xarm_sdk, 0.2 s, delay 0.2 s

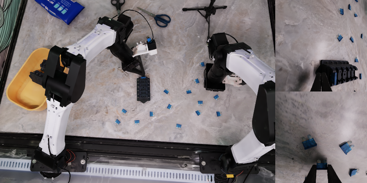R 288 -256 21, -5 0 -100, -99 9 5, 17. L 341 4 32, -37 -58 -72, -84 -12 53, 0. Camera -2 -5 845, 31 3 -95, 1 -100 -3
right.set_servo_cartesian([287.7, -255.7, 20.5, 177.1, -0.4, -94.9])
right.set_gripper_position(165)
left.set_servo_cartesian([340.5, 4.5, 31.9, 143.8, -26.5, -64.0])
left.set_gripper_position(0)

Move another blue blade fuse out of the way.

right.set_servo_cartesian([295.0, -254.2, 14.5, 179.4, 0.3, -96.1])
right.set_gripper_position(30)
left.set_servo_cartesian([340.4, 4.3, 32.2, 143.7, -26.5, -64.0])
